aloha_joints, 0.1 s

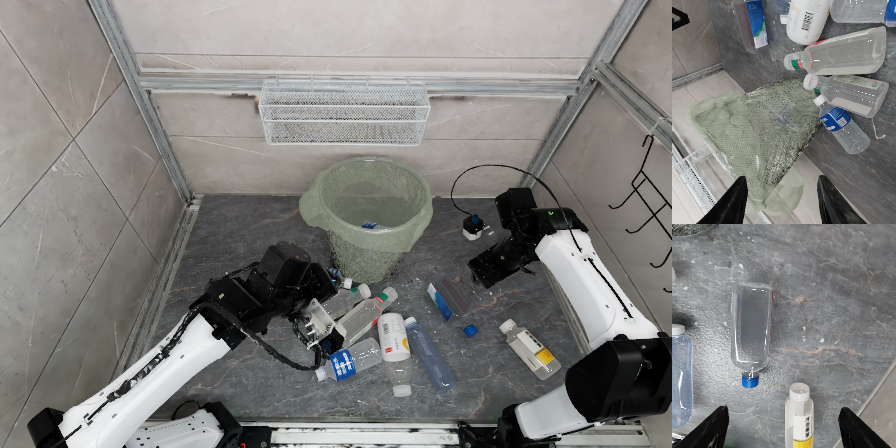R joints 4 88 86 -73 2 -27, 320 -289 198, 24 -1 -97, 49 -86 13, 78. L joints -42 63 66 -45 1 112, 235 87 266, 53 -52 -67, -21 69 -70, 48. Camera -115 74 874, 65 -1 -76, 0 -100 1
[-0.739, 1.095, 1.150, -0.786, 0.019, 1.955, 0.52, 0.074, 1.543, 1.499, -1.283, 0.037, -0.473, 0.84]

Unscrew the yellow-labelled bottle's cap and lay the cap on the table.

[-0.779, 1.038, 1.132, -0.687, 0.089, 1.956, 0.53, 0.003, 1.555, 1.428, -1.320, 0.052, -0.553, 0.86]
